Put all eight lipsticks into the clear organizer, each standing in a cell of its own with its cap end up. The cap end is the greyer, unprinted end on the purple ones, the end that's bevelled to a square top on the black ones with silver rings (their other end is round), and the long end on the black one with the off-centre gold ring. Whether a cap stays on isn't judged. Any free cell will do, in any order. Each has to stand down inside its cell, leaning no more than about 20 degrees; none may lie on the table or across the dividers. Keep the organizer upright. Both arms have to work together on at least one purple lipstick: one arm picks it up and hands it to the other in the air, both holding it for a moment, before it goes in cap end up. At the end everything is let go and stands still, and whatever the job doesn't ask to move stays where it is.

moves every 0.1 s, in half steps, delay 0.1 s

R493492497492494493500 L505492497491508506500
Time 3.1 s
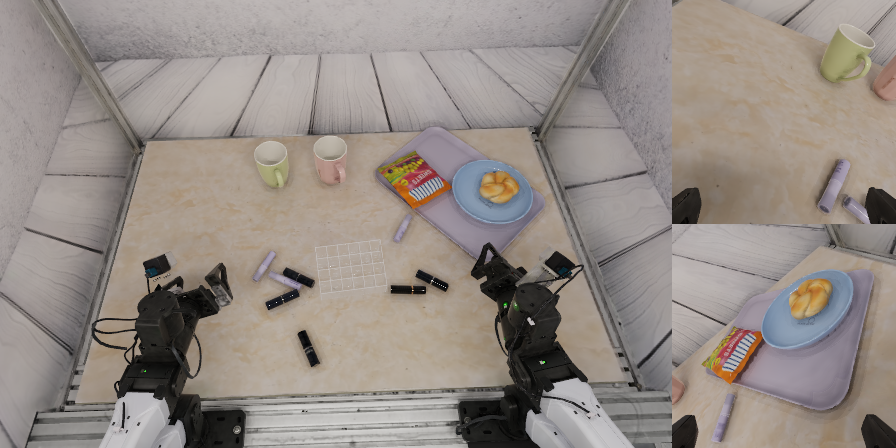C558 R581683343514528595577557472094 L429689338499539592593467515093

R487484495485488487500 L511482496482516510500
R464472485477482480500 L532468489475524516500
R444464477475476477500 L550456485472532520500
R427476464470474474500 L566470474466534522500
R434492457467482470500 L572486464462532522500
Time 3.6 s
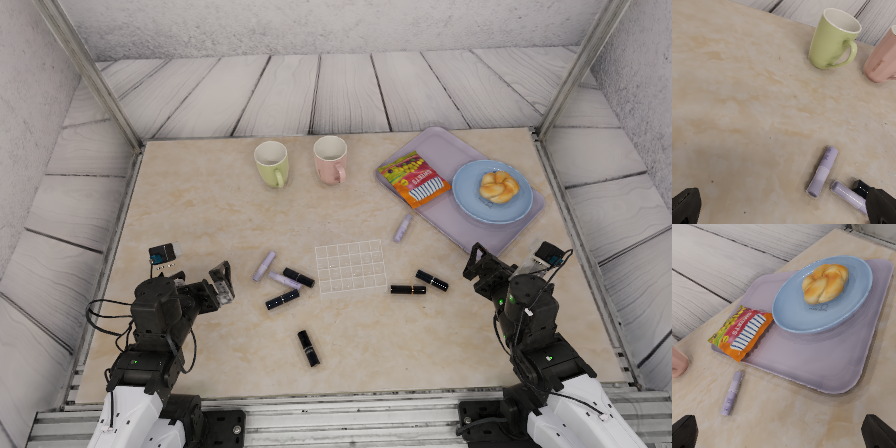C558 R573678341505537593584549476094 L434683337507548587596473507093

R455504461472492473500 L554498464466522522500
R463508461472498475500 L547498463470516523500
R463504459477500476500 L546494466472514522500
R455494462481498479500 L549486469474514520500
R453490463482498481500 L549484471475512518500
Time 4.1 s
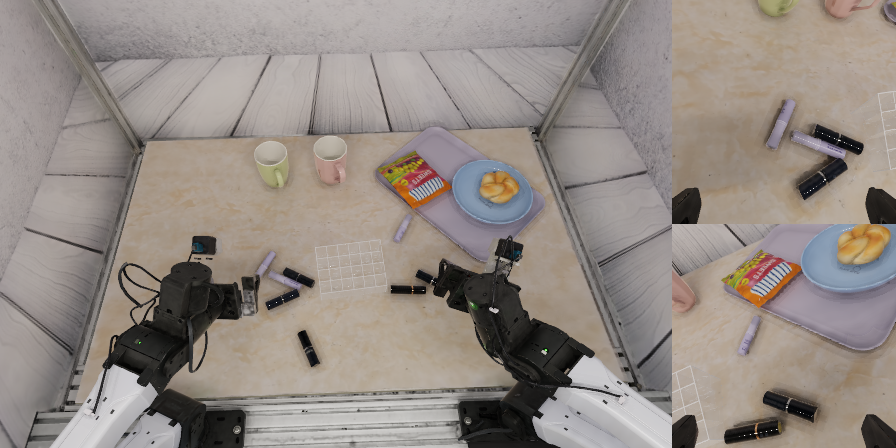C558 R557678334497552585593532484094 L449681331518565573598485490093

R455492462481500479500 L549484469476510520500
R458490466484500481500 L547486470477510517500
R463492469484500481500 L541486473477510517500
R474496473486502483500 L532488477479508517500
R477490476489500486500 L526488480481508516500
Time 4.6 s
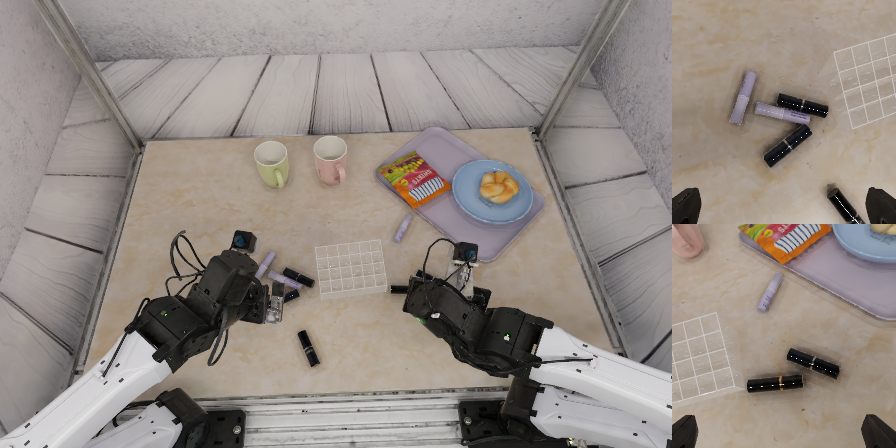C558 R544678327498564576598517488094 L462680326519578559597493479093

R481492479491500488500 L523486481484506514500
R493492487496502489500 L510490488490502510500
R496492489494500489500 L508490488490504510500
R496492491494498489500 L506490491490506510500
R492492490492496490500 L510488492490508510500
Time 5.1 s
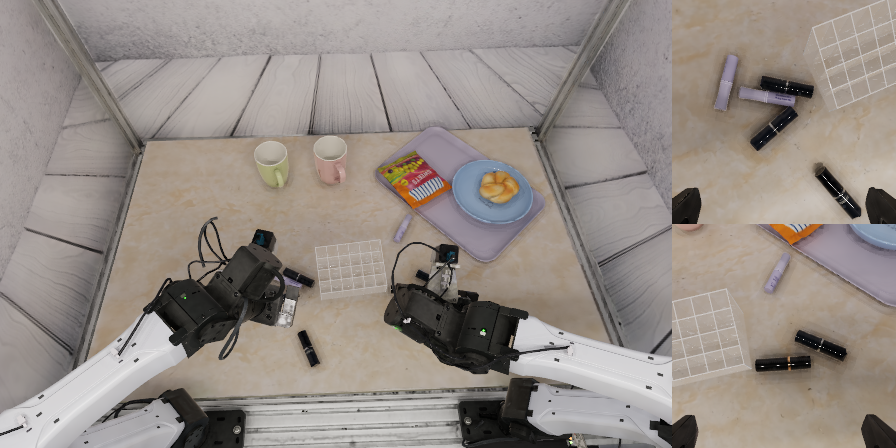C558 R539678324500570572599510490094 L466679323517585550596497474093

R489494488492494490500 L512490491490510508500
R487496488490492490500 L514492487488512509500
R489496488490492490500 L514490487488512509500
R492496490487492488500 L514490487486516509500
R494496489486488484500 L510492488484518510500
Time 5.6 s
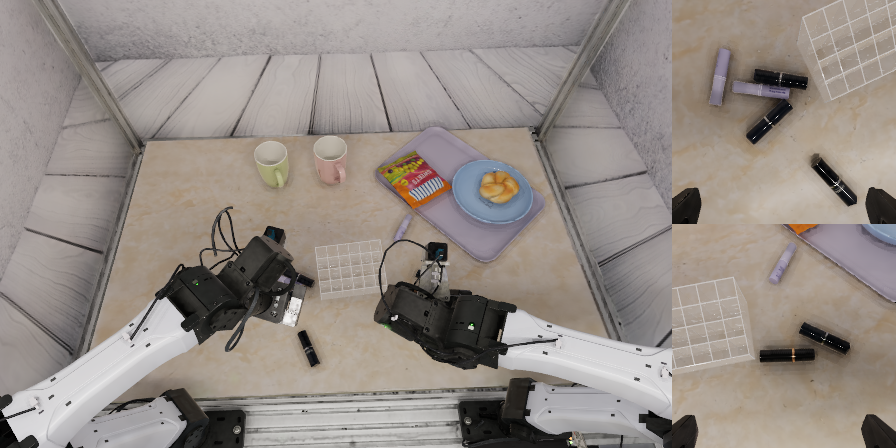C558 R536677323501573568600505492094 L469678323515588544595499470093

R498496490489490486500 L506494489488514509500
R502498491494492489500 L502496489491510506500
R507498494496496493500 L500494490495508505500
R505496497497496495500 L499492494497504503500
R505496497499496494500 L499492496
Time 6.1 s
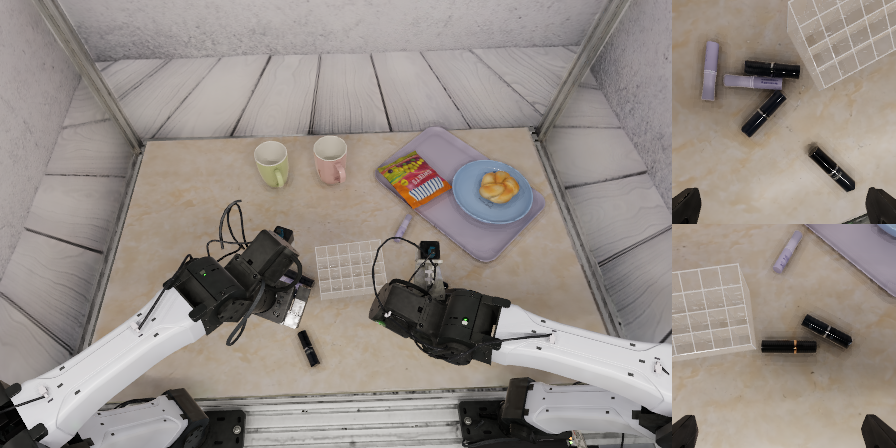C558 R534678321501576564600502496094 L470678321514591539594500465093

R506496499499498494500 L500492498
R506494499 L500494498
R502494500
hold
hold
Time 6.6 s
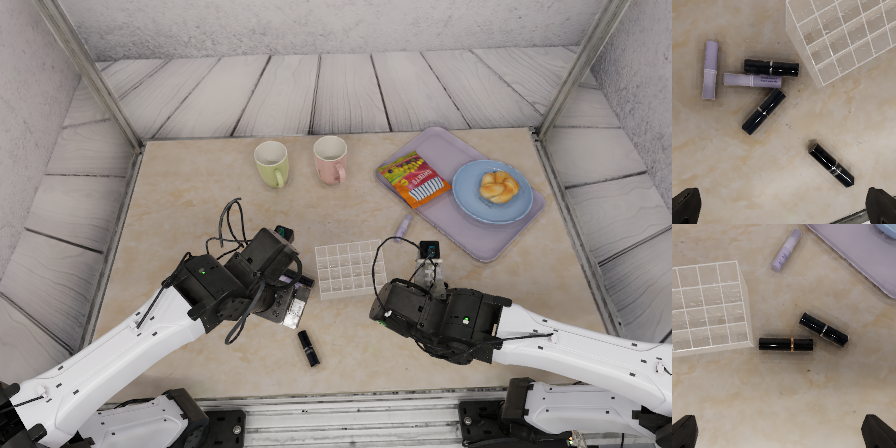C558 R535677321502577564600500497094 L470677321514592538593501464093

hold
hold
hold
hold
L501494504502514498460
L501490504501526496460
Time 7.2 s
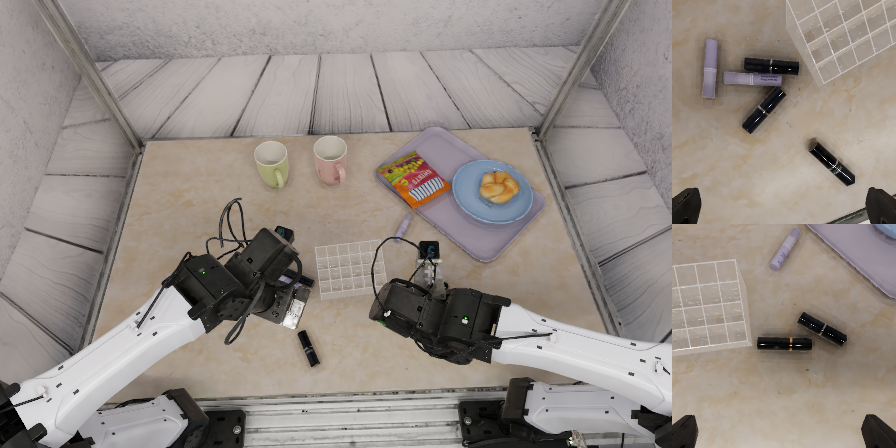C558 R535677321503577563600499497094 L470677321514592537593501463084

L500490510503540493460
L499490515504550491477
L499496523508558488486
L499504525508562488500
L500516529508566488500
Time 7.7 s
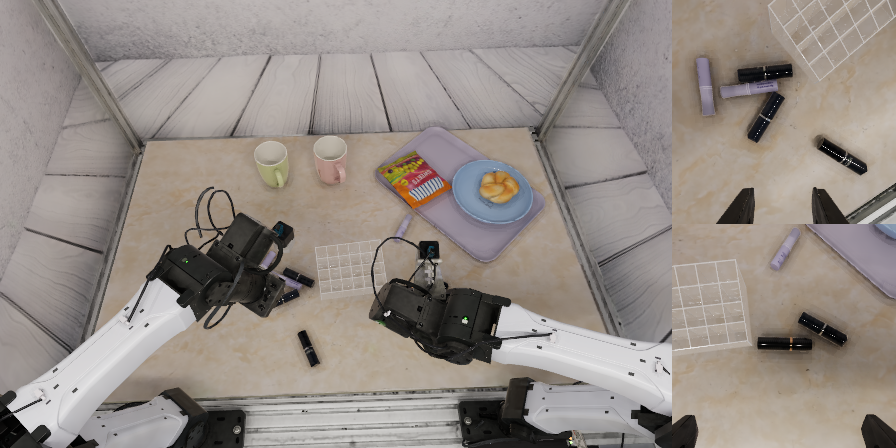C558 R535677321503577563600499497094 L467677324524592533583499444032

L500530529506568489500
L499544533504570489500
L499550533504570489500
L499550535505570487500
L499550535507570486500
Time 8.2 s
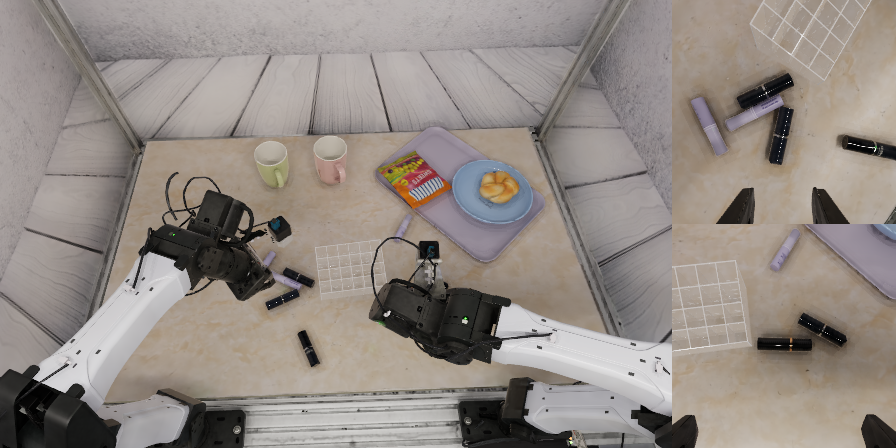C558 R535677321503577564600499497094 L463683333537590522559495420032

L498548537509570484500
L499544541511570483500
L499538545512568481500
L499540541512568481500
L497542533508566482500
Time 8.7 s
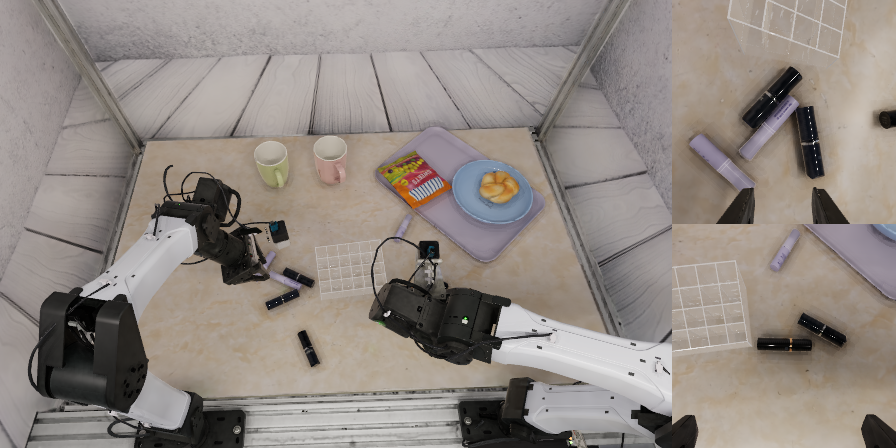C558 R535677321503577564600499497094 L460694342547588506525494403032

L497542523506564482500
L501528506503548485500
L503522497501544485500
L503518493499540486500
L501520496497538486500
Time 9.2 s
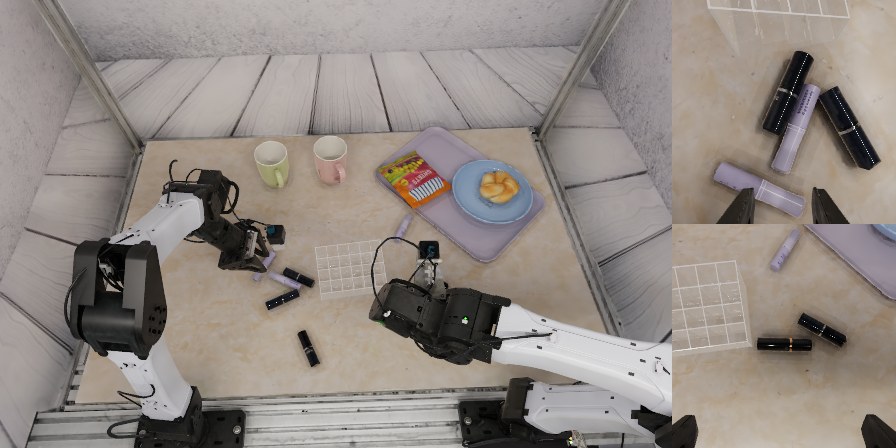C558 R535677321503577564600499497094 L458702350551586495493499400032

L501518487494528489500
L502516481492526490500
L504512481492524490500
L505514483492524490500
L504516481490524490500
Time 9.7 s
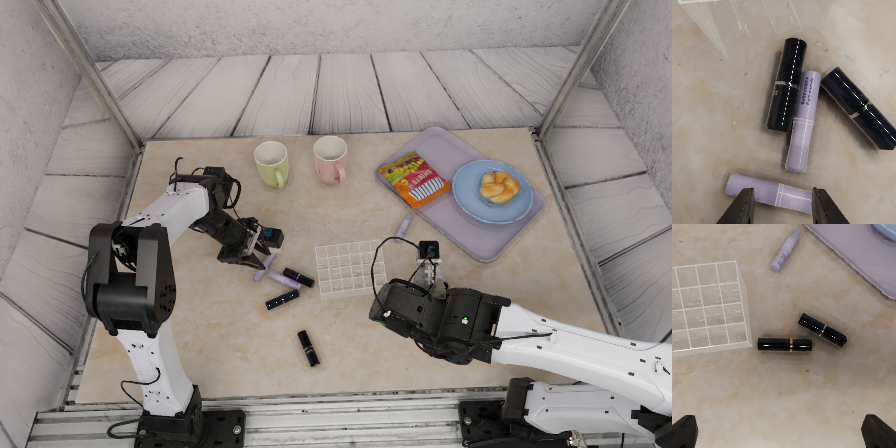C558 R535677321503577564600499497094 L458706352552585487474502403032

L504512479490520490500
L503510477490520490500
L503512475488522490500
L503508475488516492500
L503506475486510493500
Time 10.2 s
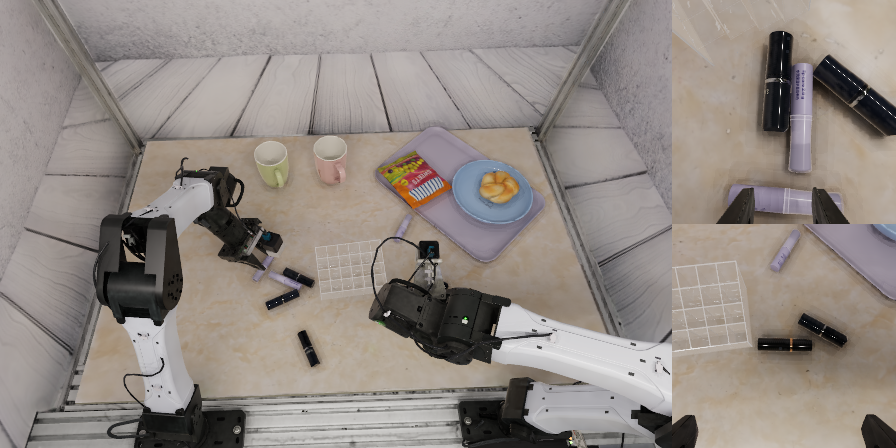C558 R535677321503577564600499497094 L458708353551584481461503408032

L502502471487504495500
L502500473487502495500
L503502475485500495500
L503502475485498495500
L504502479487498495500
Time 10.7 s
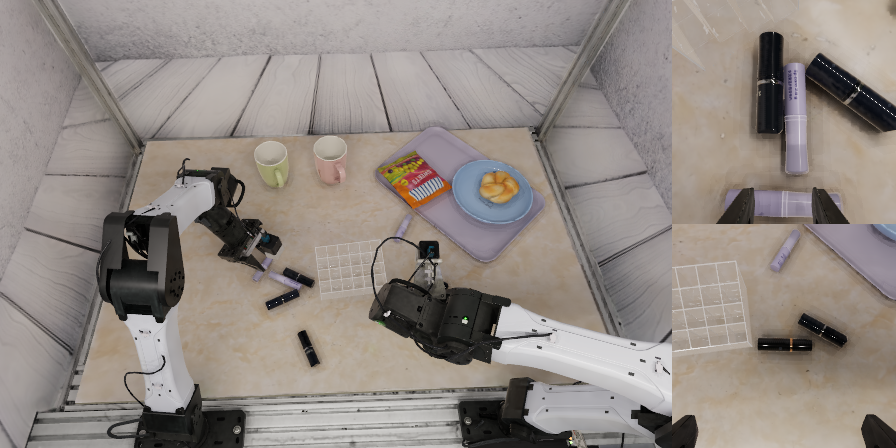C558 R535677321503577564600499497094 L458709352551583478457503410032

L503500485491498496500
L502498489495498497500
L503500493
L501502496
L501502496
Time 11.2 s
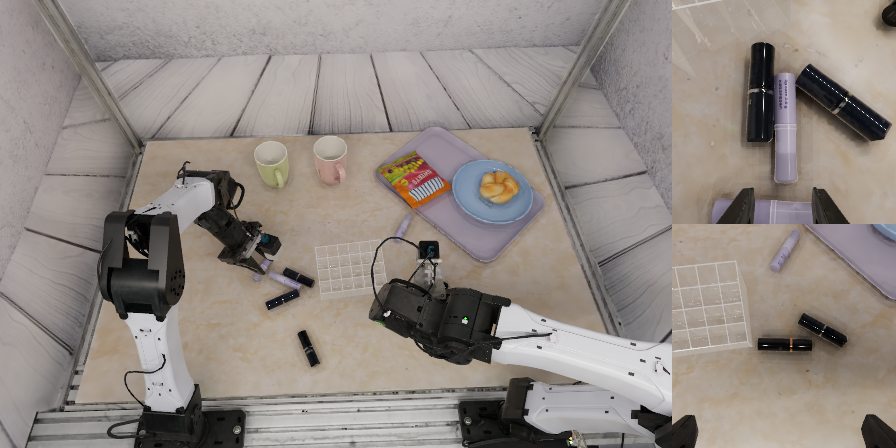C558 R535677321503577564600499497094 L458709350553581475458500409032

L499502496
hold
hold
hold
hold
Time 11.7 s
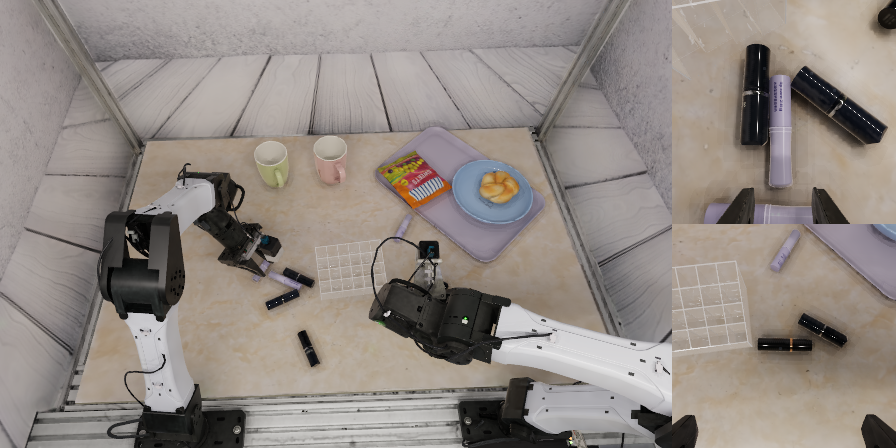C558 R535677321503577564600499497094 L458709349553581474458499409032

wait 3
L501500504
L501504504
L508514500
L514522497
L514520497
L516520501
L518518500
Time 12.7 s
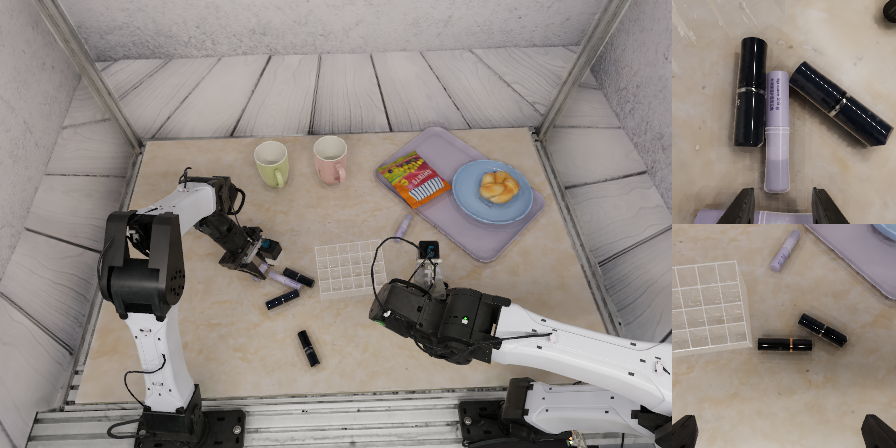C558 R535677321503577564600499497094 L458712349553581475459499409032

L522520497
L522518495
L520518498
L518516498
L518514498
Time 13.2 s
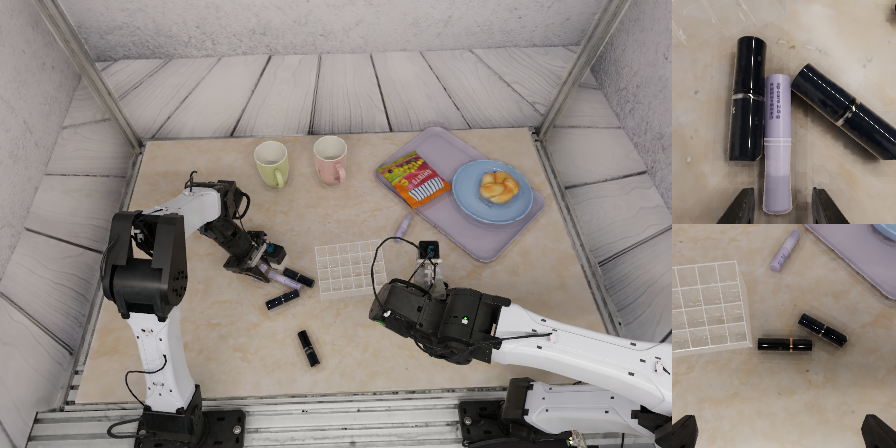C558 R535677321503577564600499497094 L460715348553581476459500409032

L518514498
L516512497
L514508499
L512506499
L512506498
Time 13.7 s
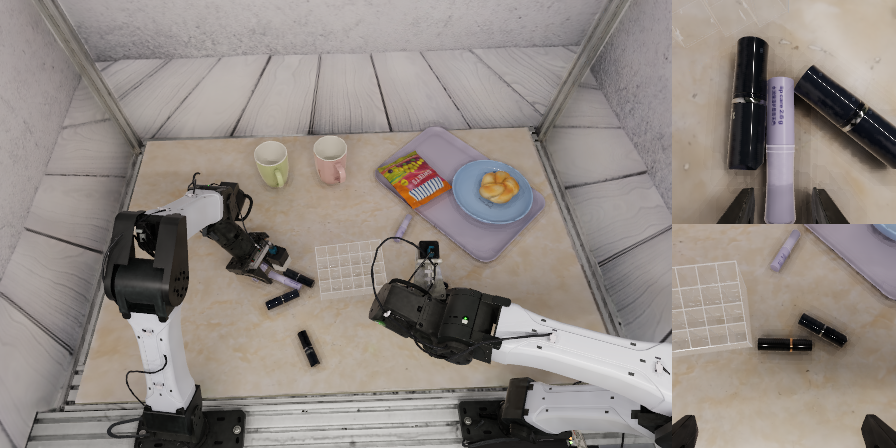C558 R535677321503577564600499497094 L461716348553582476459500409032

L512506498
L512506498
L510506498
L505506497
L502504500
L500502500
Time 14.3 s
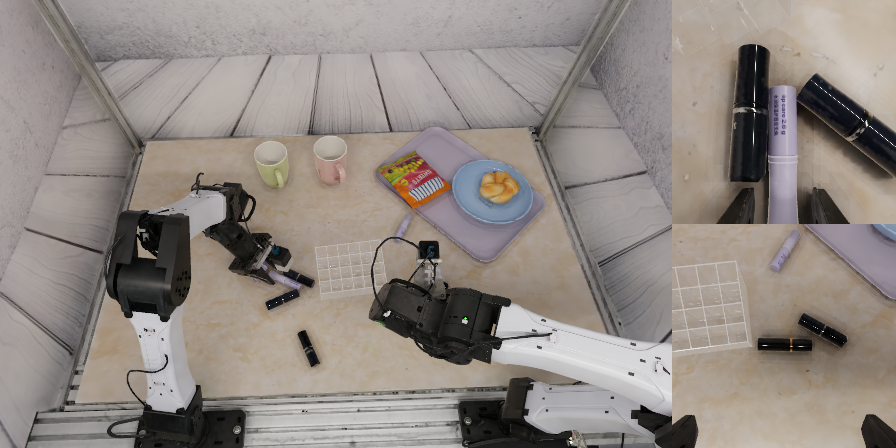C558 R535677321503577564600499497094 L462716348553581476458500409032

hold
hold
hold
R508492500498498500500 L500500500500500500477
R518484500494498499500 L500500500500500500477
R533480499492498500500 L500500500500500500488
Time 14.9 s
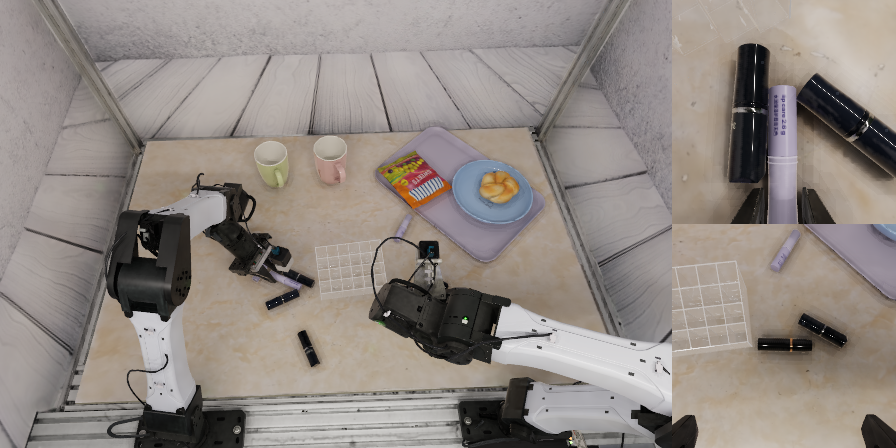C558 R535677321503577564600499497094 L462717348553581475459500409018

R544478497490496502500 L500500500500500500494
R552484493490496500500 L500478500500500500494
R555492490489494498500 L500456500500500500494
R555502490489494496500 L502442500508506509490
R555508488487492495500 L505432503519510514490
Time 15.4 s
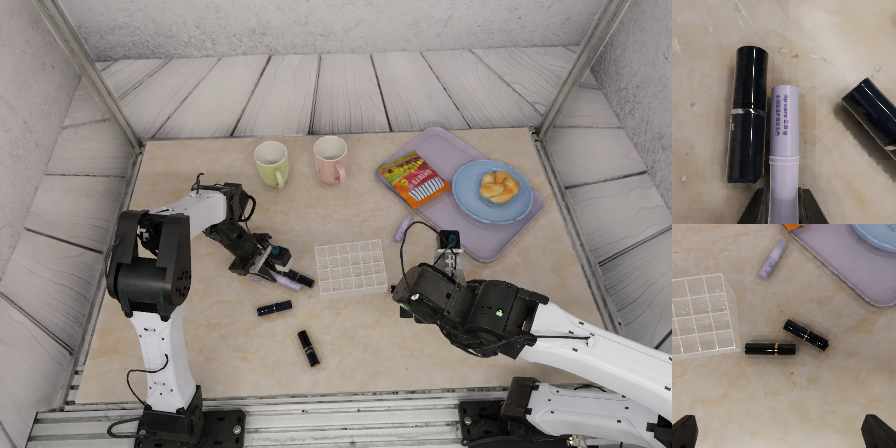C558 R542671323501578563600501497094 L463716347553581474458499409016

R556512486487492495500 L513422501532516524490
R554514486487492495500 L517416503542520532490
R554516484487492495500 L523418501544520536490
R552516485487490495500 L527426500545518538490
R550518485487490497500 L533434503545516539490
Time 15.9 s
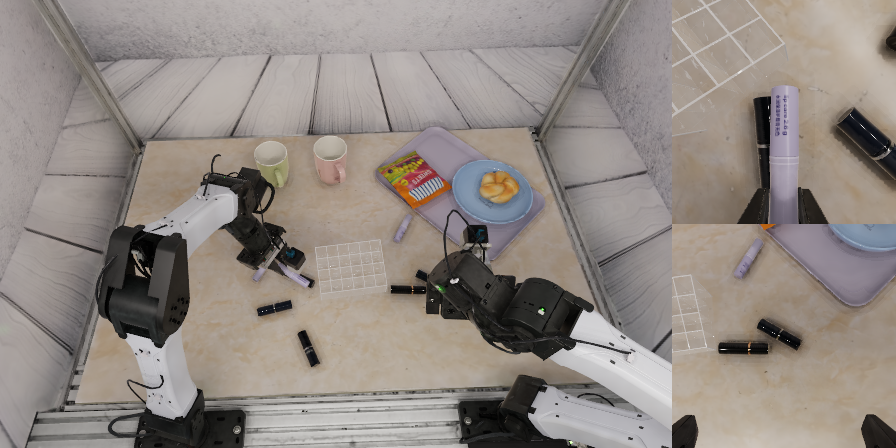C558 R553670323502580560600501496094 L469703346541590484446509416016

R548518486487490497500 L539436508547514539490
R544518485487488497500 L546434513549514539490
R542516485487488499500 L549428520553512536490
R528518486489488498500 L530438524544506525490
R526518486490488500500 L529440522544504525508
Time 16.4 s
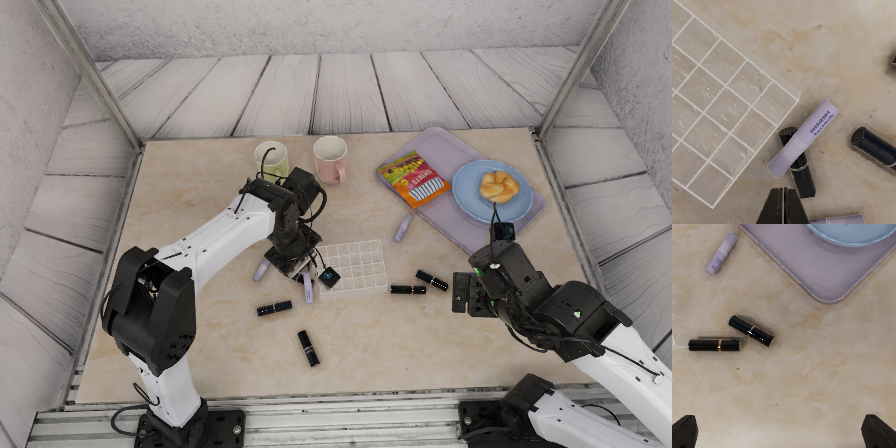C558 R564670323503581558600500495094 L483695343520598499431514429000

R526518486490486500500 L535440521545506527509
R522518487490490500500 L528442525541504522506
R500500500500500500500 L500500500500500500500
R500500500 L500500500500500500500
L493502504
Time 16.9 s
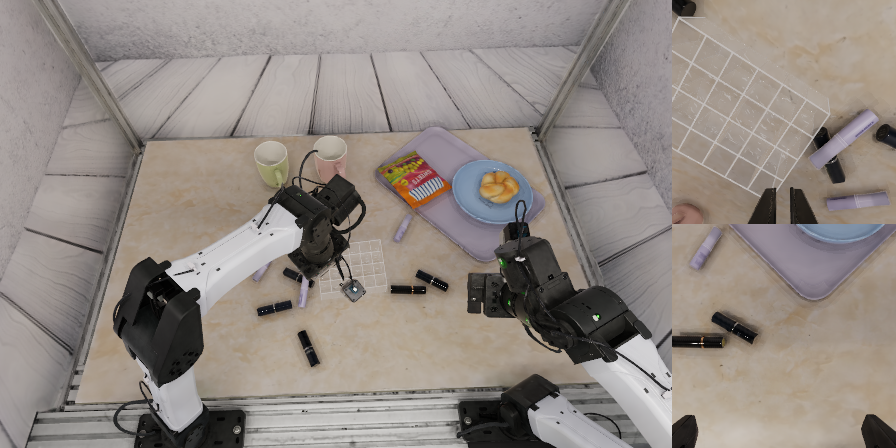C558 R568670322503582557600498497094 L490690342512599511425516436007

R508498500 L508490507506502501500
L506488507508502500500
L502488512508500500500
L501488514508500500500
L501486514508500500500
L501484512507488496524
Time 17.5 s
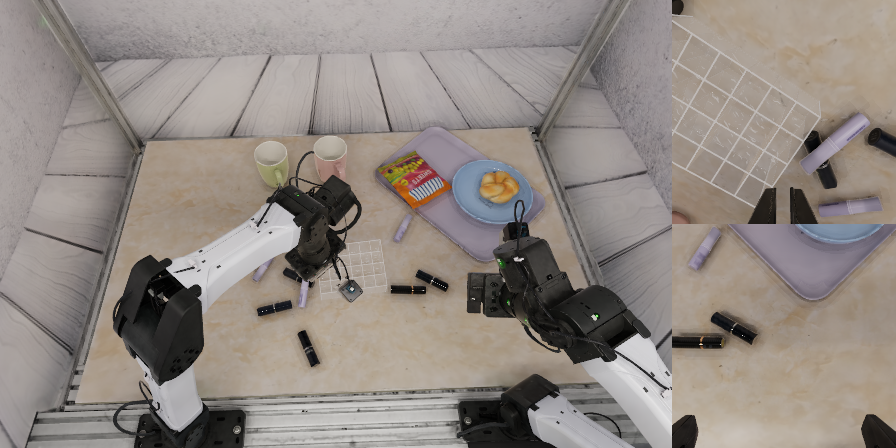C558 R569670323504582557600498496094 L490691341512599509425515436007

L501482512507474494524
L498482509504460491513
L497480507504452489500
L495480503505446487500
L490480500505444485500
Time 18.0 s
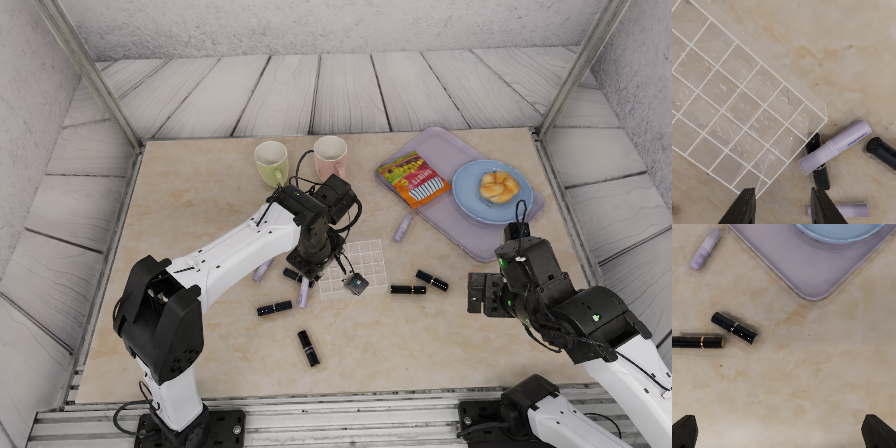C558 R569670322503582557600499496094 L490691342512599511437516424031

L487482499505442485500
L490484500505442485500
L488488502505442485500
L488490501505440485500
L486492501507440484500
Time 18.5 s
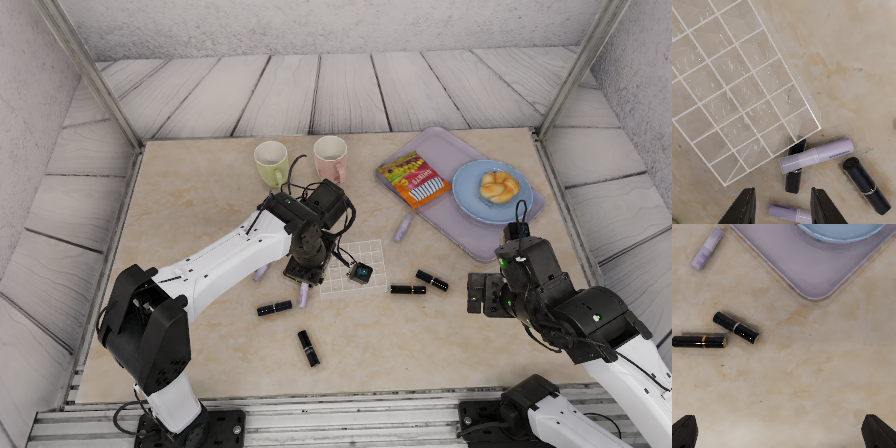C558 R569670322503582557600499496094 L488691340514598514466518408031

L486492501507440484500
L486492501508440482500
L488492502508440482500
L488494502508440482500
L489496504509442484500
